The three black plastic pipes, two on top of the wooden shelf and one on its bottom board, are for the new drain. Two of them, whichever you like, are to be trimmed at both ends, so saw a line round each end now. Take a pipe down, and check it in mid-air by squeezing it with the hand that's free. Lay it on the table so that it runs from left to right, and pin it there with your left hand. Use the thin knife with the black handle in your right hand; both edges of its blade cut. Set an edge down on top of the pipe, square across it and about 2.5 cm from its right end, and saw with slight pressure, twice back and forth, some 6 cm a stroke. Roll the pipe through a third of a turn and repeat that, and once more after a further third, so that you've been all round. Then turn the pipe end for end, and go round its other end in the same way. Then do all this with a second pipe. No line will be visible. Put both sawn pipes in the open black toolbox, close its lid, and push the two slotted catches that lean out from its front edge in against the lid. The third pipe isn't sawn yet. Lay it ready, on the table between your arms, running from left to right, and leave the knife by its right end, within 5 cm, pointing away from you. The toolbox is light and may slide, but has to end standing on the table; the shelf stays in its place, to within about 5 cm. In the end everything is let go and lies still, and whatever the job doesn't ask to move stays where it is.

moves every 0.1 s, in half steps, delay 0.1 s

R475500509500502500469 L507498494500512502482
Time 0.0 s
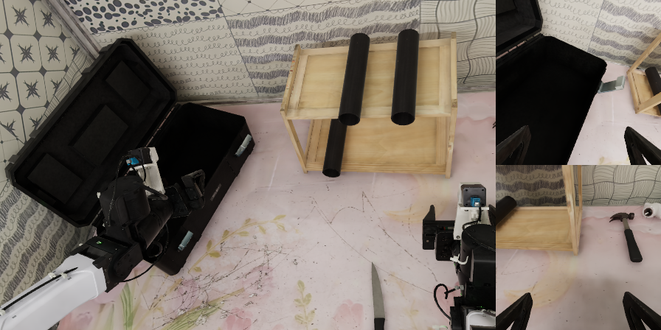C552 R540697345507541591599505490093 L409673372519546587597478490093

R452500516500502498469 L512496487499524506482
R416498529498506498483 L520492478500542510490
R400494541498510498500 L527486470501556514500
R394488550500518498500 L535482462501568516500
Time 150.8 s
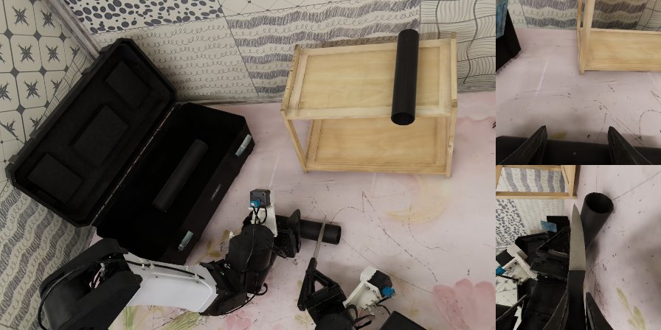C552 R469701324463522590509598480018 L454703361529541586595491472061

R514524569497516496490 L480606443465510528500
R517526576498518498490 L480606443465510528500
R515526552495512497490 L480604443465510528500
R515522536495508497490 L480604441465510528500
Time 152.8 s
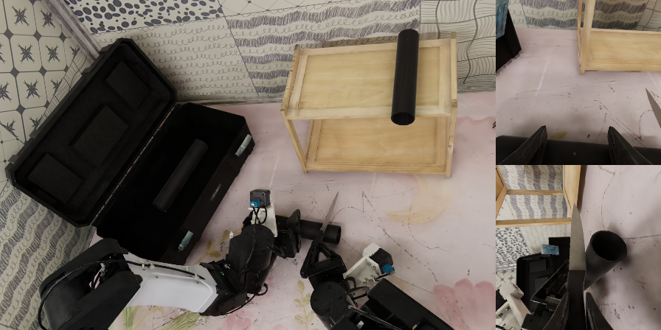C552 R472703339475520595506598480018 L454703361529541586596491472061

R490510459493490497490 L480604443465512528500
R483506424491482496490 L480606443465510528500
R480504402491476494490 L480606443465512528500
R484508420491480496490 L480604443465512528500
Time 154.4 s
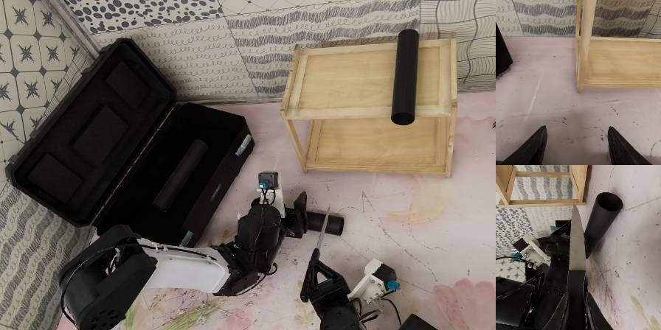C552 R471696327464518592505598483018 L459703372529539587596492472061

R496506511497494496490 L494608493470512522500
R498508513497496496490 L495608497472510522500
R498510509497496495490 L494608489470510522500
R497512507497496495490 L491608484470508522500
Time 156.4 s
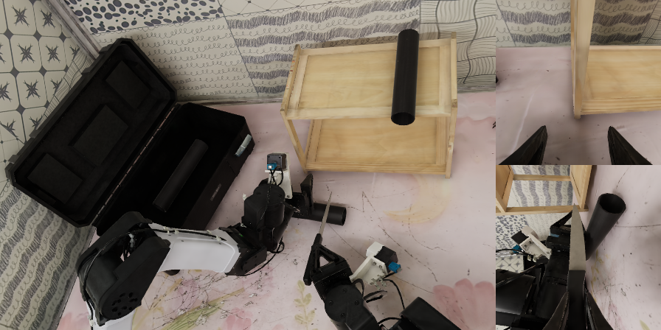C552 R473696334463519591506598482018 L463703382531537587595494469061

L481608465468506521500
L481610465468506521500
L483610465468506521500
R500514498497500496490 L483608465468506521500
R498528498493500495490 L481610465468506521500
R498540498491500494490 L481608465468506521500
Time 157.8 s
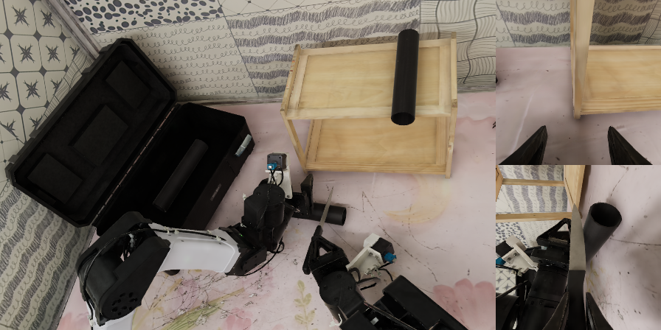C552 R473701342468521592508598480018 L463703382531537587595494469061

R521528551496512501490 L481608465469504520500
R506518501494502499490 L481608465469504520500
R492512461491494498490 L481608465469504520500
R483508426491488498490 L481608465468504521500
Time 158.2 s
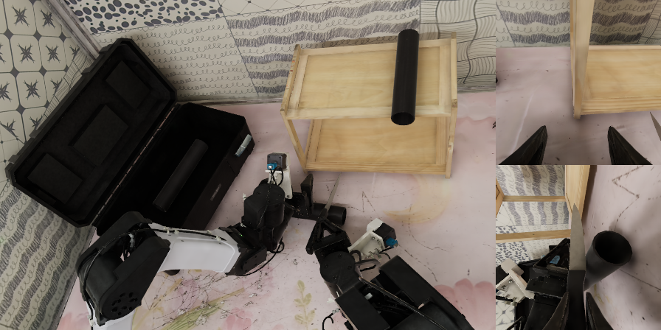C552 R476703350473520594506598481018 L463703382531537587595494469061

R480506402489484496490 L481608465468504521500
R480510410489484496490 L481608465469504520500
R489514427489488496490 L481608465469504520500
R500518482491498498490 L481608465469504520500
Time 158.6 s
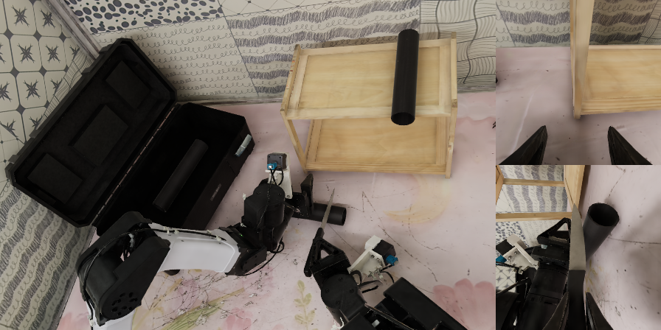C552 R473701338466522592509598480018 L463703382531538587595494469061

R507520523494506499490 L481608465469504520500
R514524558496514501490 L481608465469504520500
R518528580496518503490 L481608465469504520500
R522528569496516503490 L481608465469504520500
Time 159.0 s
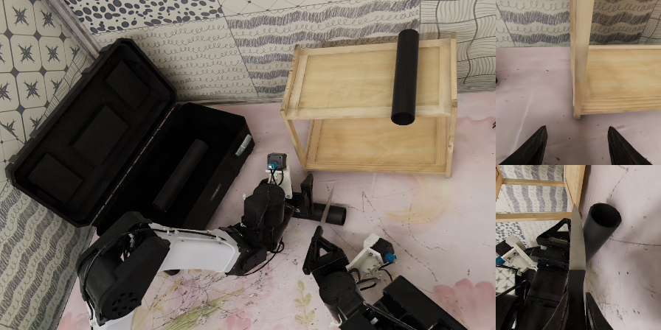C552 R473702342468521592508598480018 L463703382531538587595494469061

R521526551496512501490 L481608465469504520500
R506518501494502501490 L481608465469504520500
R490512461492494500490 L481608465469504520500
R483508426489488498490 L481608465469504520500
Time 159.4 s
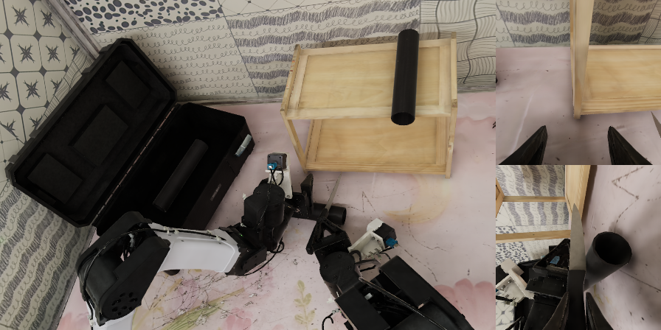C552 R476703350473520594506598481018 L463703382531538587595494469061

R480506402489482498490 L481608465469504520500
R482510410489484498490 L481608465469504520500
R487514427489488498490 L481608465469504520500
R495490454496492503490 L481608465469504520500
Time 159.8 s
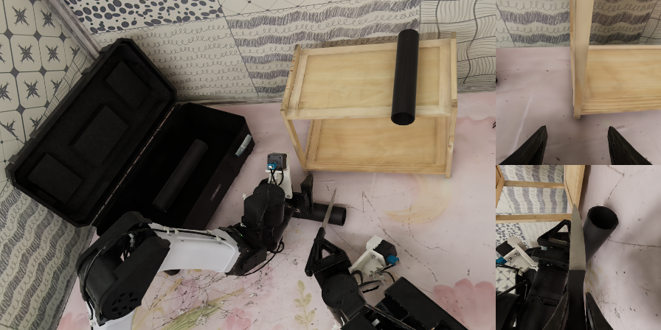C552 R473701338467521592509598480018 L463703382531538587595494469061

R500464469502496508490 L481608465469504520500
R514454467503498504490 L484594471473504518500
R522446459502498502490 L487580474479504517500
R545462448496496480490 L490556482485504515500
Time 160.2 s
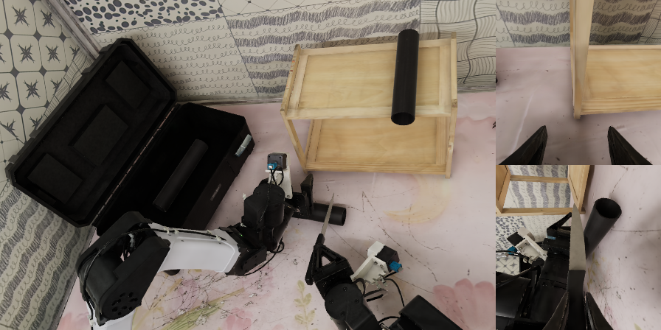C552 R475695333464519591508598482018 L463703382531538587595494469061

R560482443490494461490 L494532491492504512500
R577516446485490434490 L495508495496504511500
R588550450478490413490 L498482498500502508500
R592578451471488398490 L497458496500504508500
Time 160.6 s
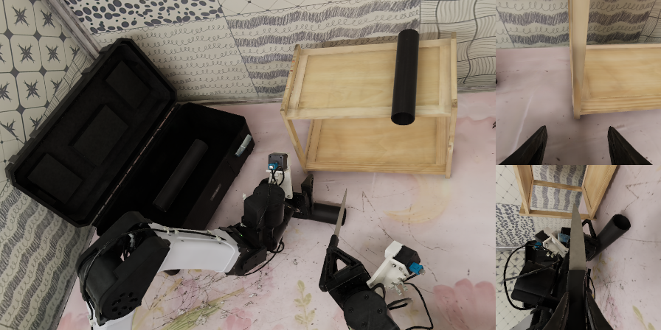C552 R483686327466522591522596485018 L463703382531538587595496468061

R593590446468486392490 L497434496498506509500
R581590449468484390490 L496420489494520520507
R572584453470482392490 L494410481491534528507
R548582466472484391490 L492424469483554546505
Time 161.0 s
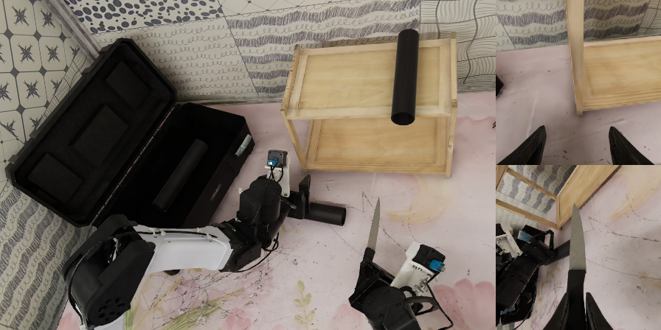C552 R497694321478546586565573478018 L461699380532544584593502463065

R535570481478486394490 L491444457476570562500
R517558494486488401490 L491464445470582573500
R515548503491492408490 L488478431465590581500
R516536507500498429490 L484492422464594583500
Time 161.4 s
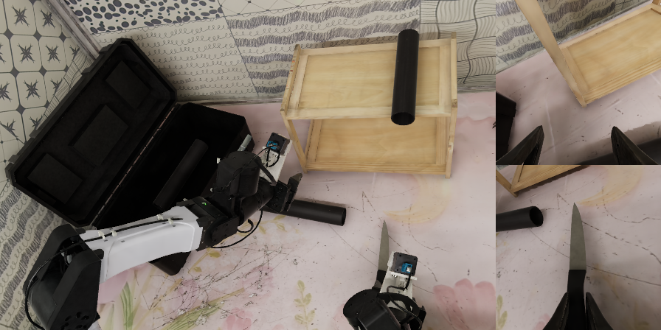C552 R500707316496565576594529481018 L460689378540561569576521438067

R517526511504502448490 L479498417461596581500
R515512513510504469490 L484516420464598573500
R511506514511506485490 L489542425463598567500
R508500509509504492490 L494578430463598561500
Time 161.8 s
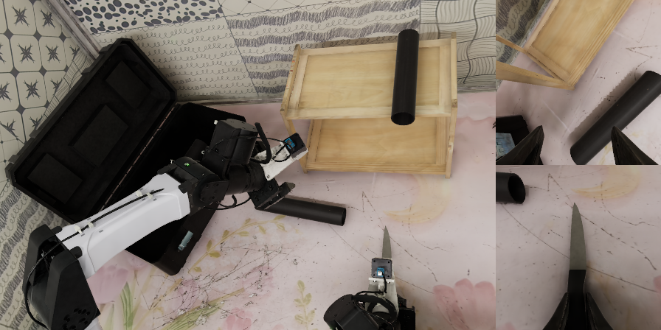C552 R501714317510566575599503484018 L460684373539582543533531411067

R505498503507504496490 L499588433462596555500
R506498501505504497529 L501580447469582539500
R508498498504504497529 L504568458475570528500
R508494498503504495524 L500558469481548516500
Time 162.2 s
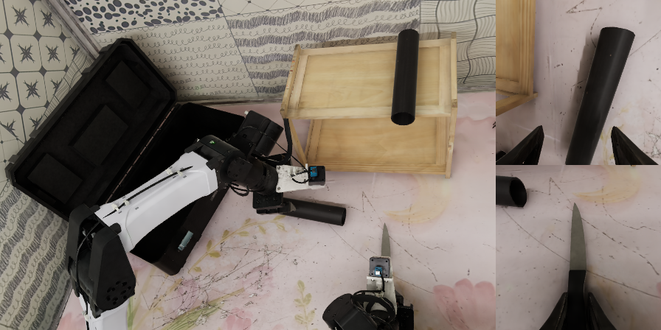C552 R501714318511564576599503484034 L462698368528595516487520403067

R509490496503504495500 L501552484487530509500
R509466496501504496500 L500542492490516502500
R507442496 L503534495494510499500
R506420499 L505528495495506497500
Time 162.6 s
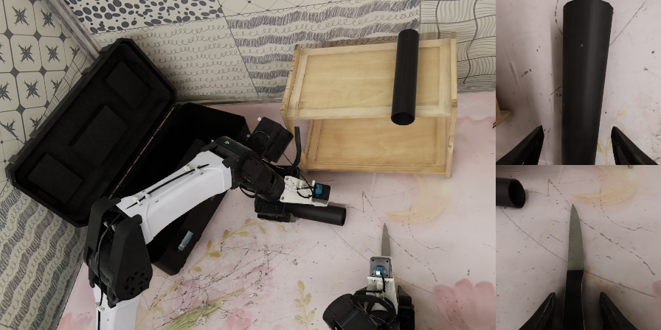C552 R502712318511564576599502484046 L462707367523597508472514405067

R504416499 L507528493493504497500
R509452492496504493500 L504522489494504499500
R513486485494504491500 L504516489494504499500
R513506485492504491500 L503510487494502499500
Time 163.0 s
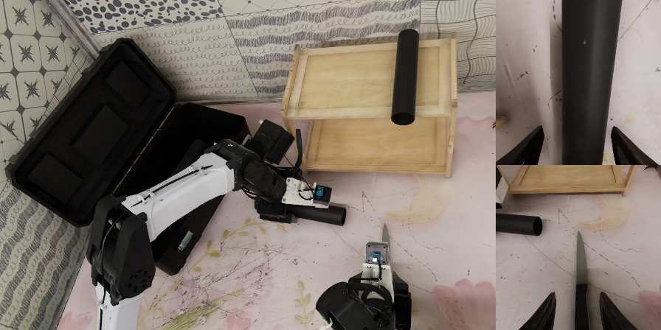C552 R501699320510561578599505483046 L462710368524597508471515406067

R510504490495502495500 L502508487494502499500
R509498494 L501508485492502500500
R505496495 L501508485492502500500
R504494497 L499508486492502500500
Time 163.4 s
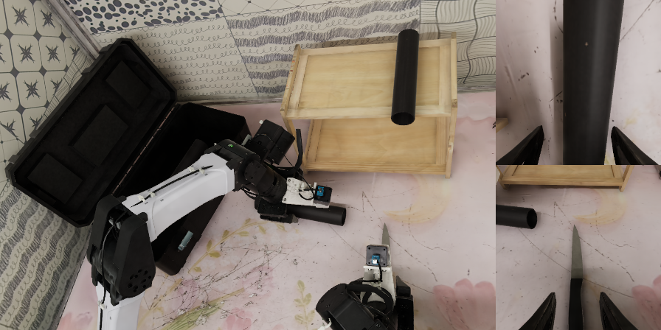C552 R502701318512563576599501483046 L462710368524597508470515406067

R504494499 L500506488494502501500
R500494502 L498504490
R498494502 L497502495
R498496502 L499500496
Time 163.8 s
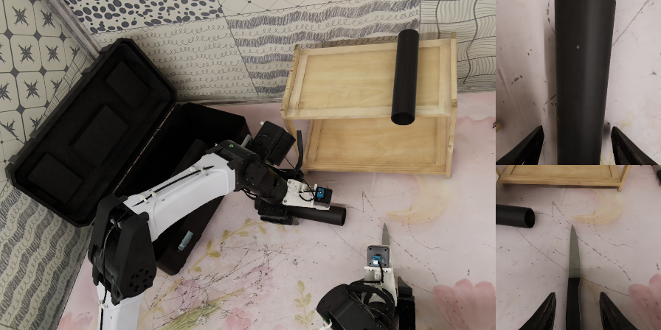C552 R502700318513563576599500483046 L462711366525597505470513406067

hold
R498496502
R498496502
R498496502
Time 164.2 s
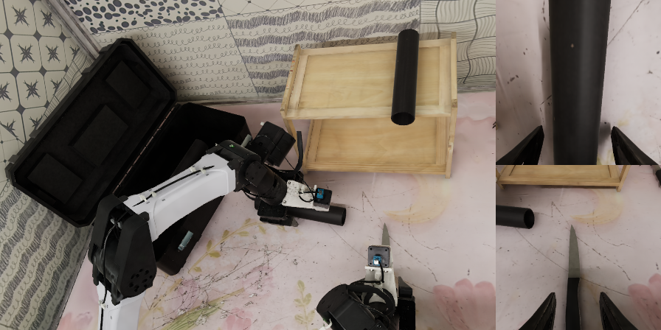C552 R502700318513563576598501483046 L462711366524597505470512405067

hold
hold
hold
hold
L500498502500500500460
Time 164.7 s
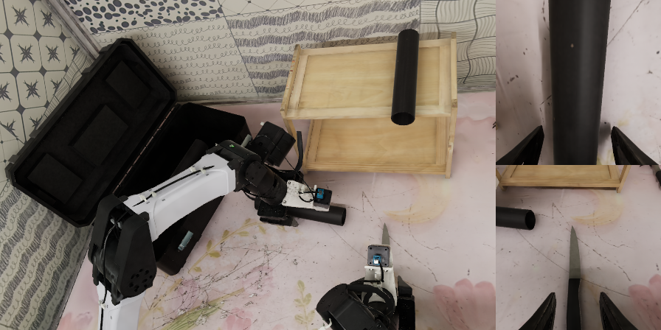C552 R502700318513563576598501483046 L462711366524597505470512405067

L500498502500500500460
L500498502500500500460
L500498502502500500463
L500498502502500500463
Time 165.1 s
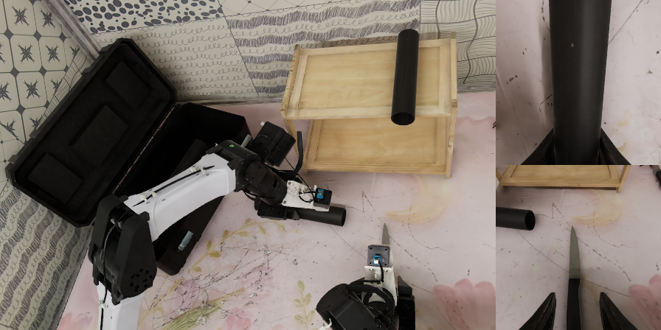C552 R502700318513563576598501483046 L462711366524597504470512405038

L500498502500500500463
L492480491
L485462478498498500490
L470434465495490503490
L454408456491482504490
R498490500 L443376469490460502490
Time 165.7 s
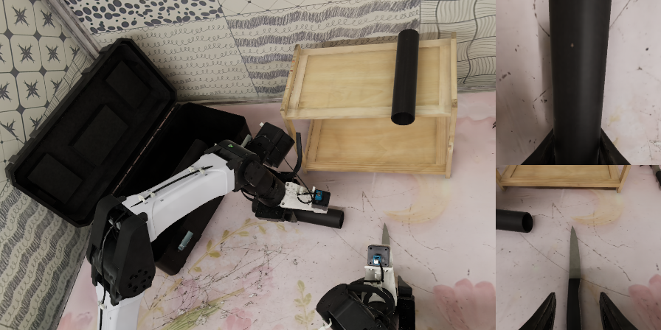C552 R502700318513563576598501483046 L460709364522598502470508405037

R500480500 L438358484490444502490
R500444500500502498514 L430360508490426500490
R501416496498502498514 L424364530491414498490
R505386493495502497508 L412386538491406498490
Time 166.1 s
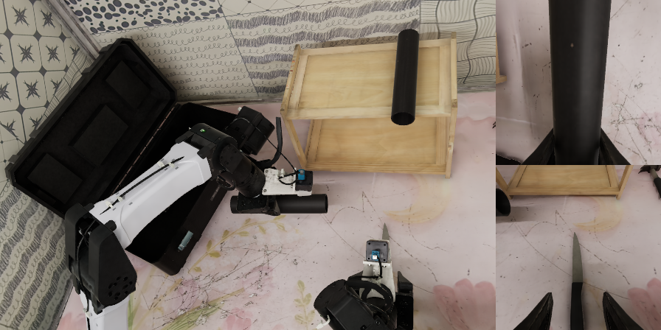C552 R501693319512562578598503482056 L453693363521598501494502400037

R509376486493502493500 L406404541492402500490
R517384484487502488500 L399424543494404499490
R522396485483502485500 L397434545498406498490
R533418510481502486500 L384444540502416498490
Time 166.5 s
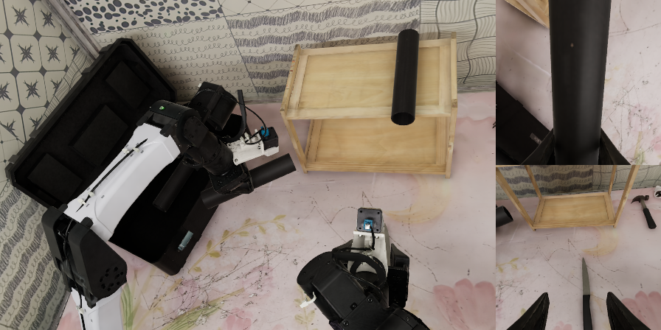C552 R499668322510558581598509482060 L439683371520598505539497408037

R540434537483502485500 L373446538507424496490
R548464574480500484500 L361450528511432496490
R542478598481492486500 L354460524514438497490
R537480613482488489500 L363478528516446499490
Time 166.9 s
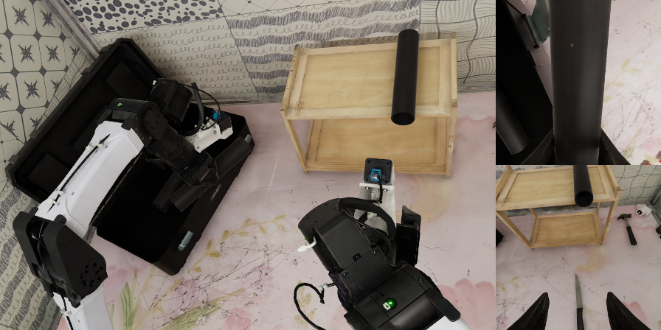C552 R507652330516559579597506476060 L419680377517598509570494429037

R531474620487484495500 L374490534516452501490
R525472623489484498500 L403516536518464500490
R525478622489484498500 L428536537520474500490
R524500618489486498500 L455556530518484500490
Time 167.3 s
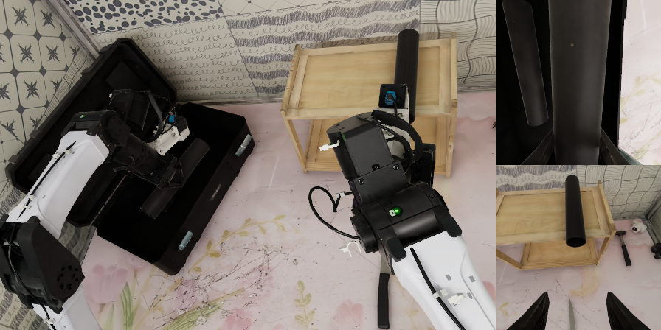C552 R516644351518561577597503475060 L399684379514598513585495447037

R523518612487486498500 L473564530518492500490
R519534592487488498500 L483560526518494500490
R514540579487490498500 L486556523518496500490
R501536545490490500500 L488552519515496501490
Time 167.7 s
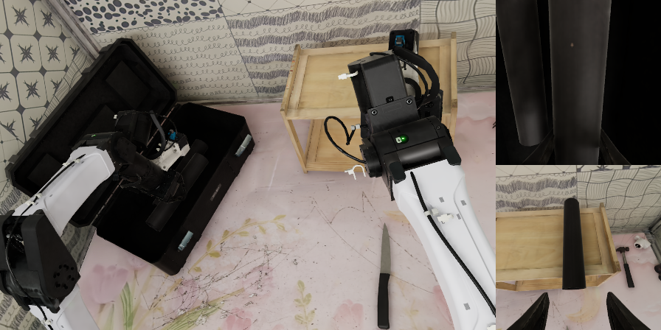C552 R522642368518562577597502476060 L395698379514598513587495451037

R495528524492490500500 L489550515513498502490
R492522510492492502500 L489542508509498502490
R491520508494494501500 L490542500505498503490
R493520507494494501500 L490528500
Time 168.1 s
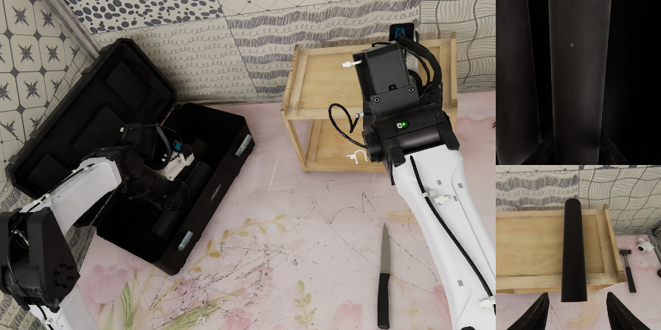C552 R522643372517563576597501478060 L394706379514598515587495451037

R493524507494494501500 L491514504
R495524507494496499500 L491502508507498503519
R497520507494498499500 L491502506505498503519
R499514504 L489496498501498504518
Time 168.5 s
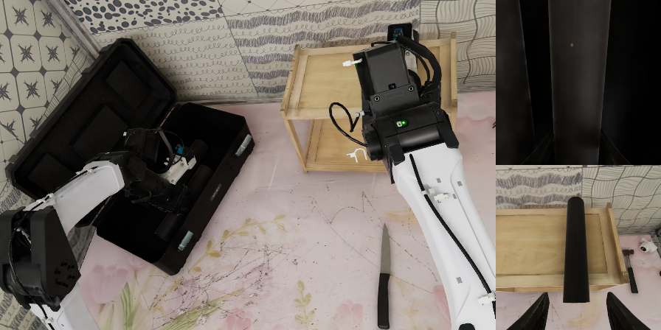C552 R521645372515564575598501480060 L394709379514598516587495451046

R500504500 L489490494
R502494498 L488460480493500504500
R502492498 L489432467487500505500
R502490500 L491384475491500504500
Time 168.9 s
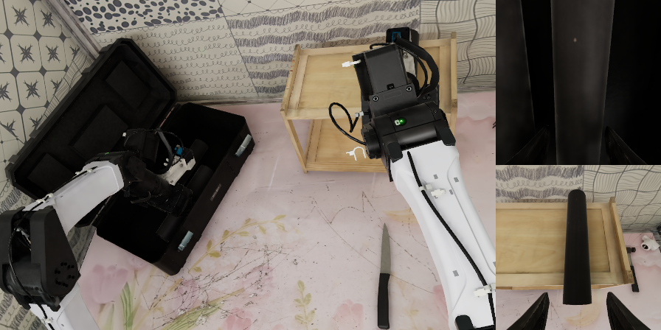C552 R521647373515566574598501480060 L393708378513598513587495451055

R502492500 L493348485
R502492500 L493322506516500501495
L491312518531498500495
L484312532551498502500
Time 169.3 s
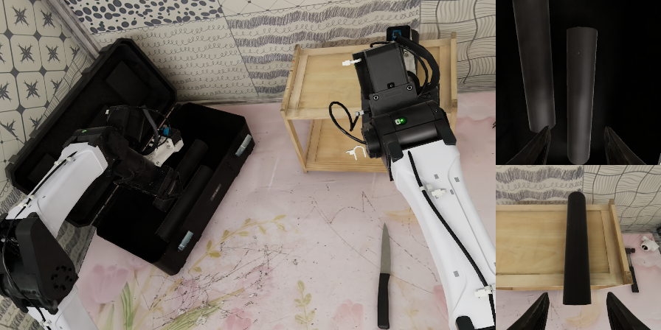C552 R521646373515566574598501480060 L393689380513598516587496451053

L479312547566498501500
L472314551578498503500
L470308563588496501500
L466324556582496502500
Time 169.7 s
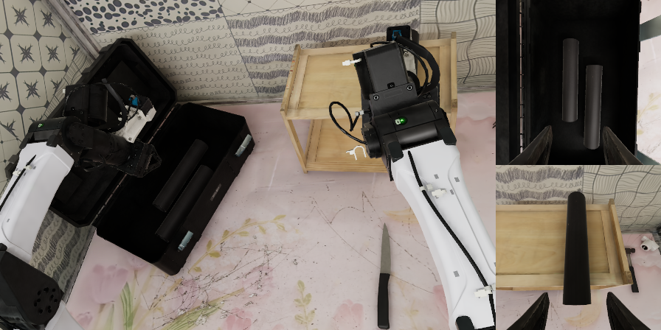C552 R521646373515566574598501480060 L391664386514589543587510452051

L466350542571496500500
L456382546551498490500
L452400555534500479500
L433430552502500461500
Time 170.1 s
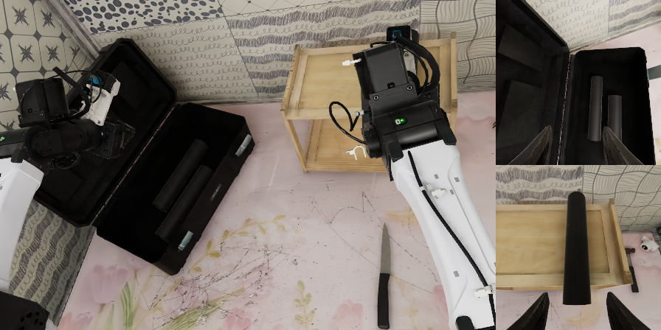C552 R521646373515566574598501480060 L384645392514572568589521460051

L426462546473500448500
L419458551486502452500
L421446553506502460500
L440452537519502472500
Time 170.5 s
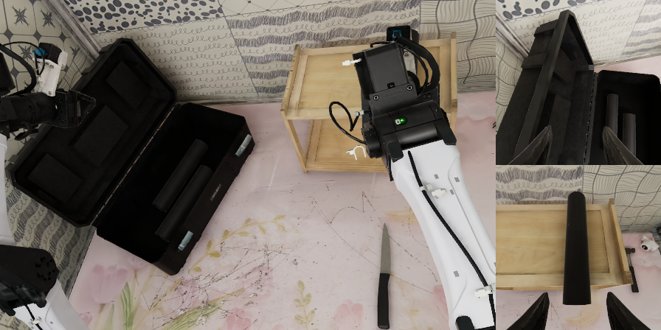C552 R521646373515566574598501480060 L365635406522568570594505465051

L448452537525502485500
L462478524518502488500
L467488529515502493500
L482490520511502496500
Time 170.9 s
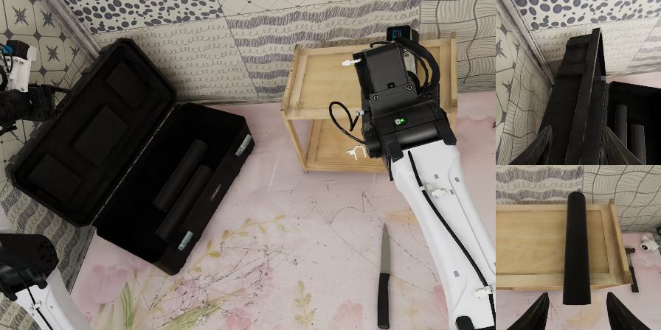C552 R521646373515566574598501480060 L354632410526561575595500468051

L495486515512504498500
L506478509512504498500
L507476507510504498500
L507470503510502500500
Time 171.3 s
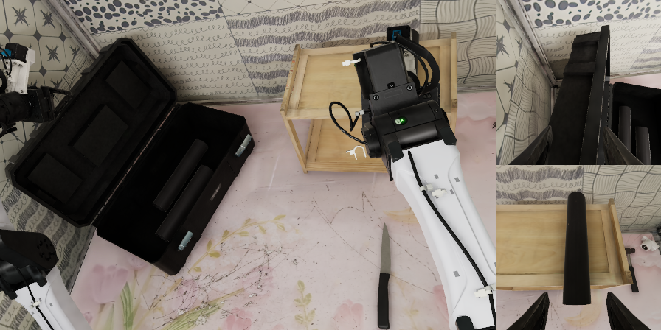C552 R521646373515566574598501480060 L352635412526561575595499468051

L507468503512502500500
L507480503508502498500
L506484501
L505478497
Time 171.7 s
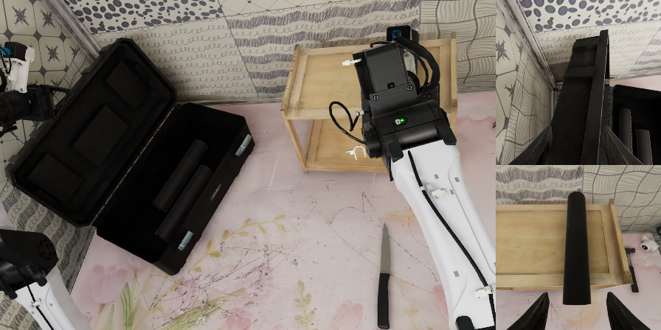C552 R521646373515566574598501480060 L352634413527559576594499467051

L503478495
L503480495
L503482495
L503486495
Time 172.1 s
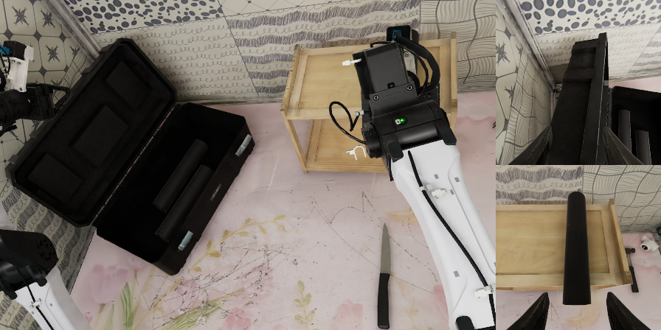C552 R521646373515566574598501480060 L353633413528558577594499467051

L501490496
hold
L500508500
L500510502
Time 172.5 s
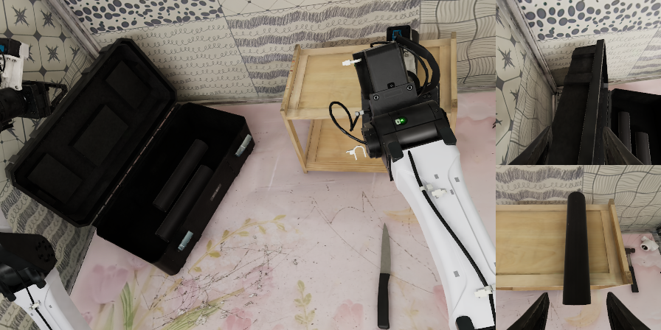C552 R521646373515566574598501480060 L353630412527556578594500467051

L498510502
L498510502
L498510502
L498510502
L498508502
L498510502
L500508502
L500508502
R501506506 L499520496494502499500
R503512514 L498530492488504500500
R503522526 L502546487482506502500
R506532538 L505560483478508500500
R503546546 L505566483478508500500
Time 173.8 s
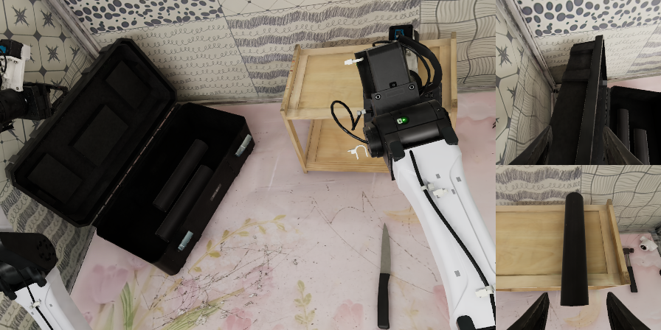C552 R522646373515565574598501479060 L353631411528559576594500466051

R501562553 L505566485482508500500
R497574547 L507550486488506500500
R496578540 L507522486
R500500500500500500500 L500500500500500500500
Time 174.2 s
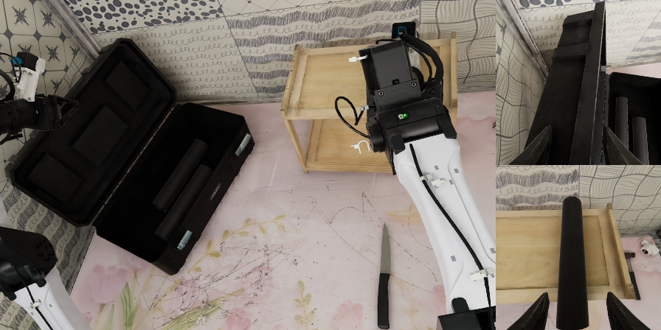C552 R524649378516564575598501478060 L353641411530565570593496464051

R500500500
hold
R498504502 L500512500
R498508500 L502520500493500497500
